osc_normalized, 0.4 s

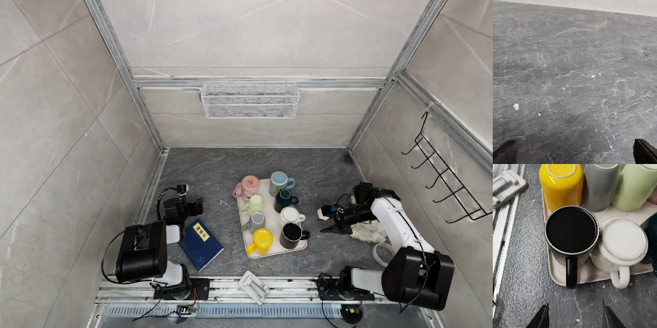R 191 -226 159, 2 70 -71, 100 1 3, 43. L 356 322 61, 87 -12 -47, -7 -99 12, 93. Camera -116 68 891, 64 0 -77, 0 -100 0

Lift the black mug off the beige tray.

[0.000, 0.000, 0.004, 0.006, 0.008, -0.004, 0.10, 0.000, 0.000, 0.000, 0.000, 0.000, 0.000, -1.00]
